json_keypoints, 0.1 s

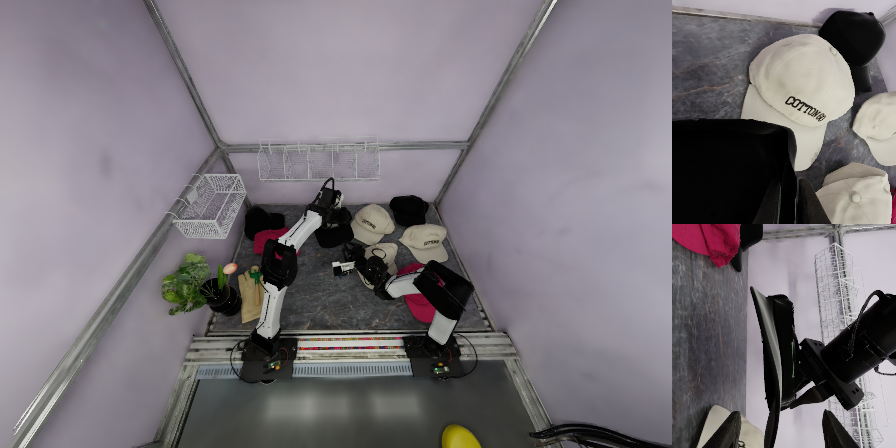R 353 14 156, 80 60 -3, 7 -4 100, 56. L 514 1 165, 46 -57 -69, -30 -82 48, 10. Camera -104 60 872, 63 -1 -77, -2 -100 0
{"right": {"points": [256.9, -57.5, 159.9, 350.6, 15.6, 118.4, 355.6, 12.8, 194.0]}, "left": {"points": [458.8, 68.9, 247.3, 509.0, -11.5, 172.2, 518.1, 13.2, 157.8]}}

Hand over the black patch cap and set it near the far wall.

{"right": {"points": [270.0, -49.2, 160.8, 363.0, 23.9, 117.6, 369.6, 20.5, 193.7]}, "left": {"points": [458.7, 68.9, 247.2, 510.4, -7.3, 169.7, 516.5, 9.2, 160.1]}}
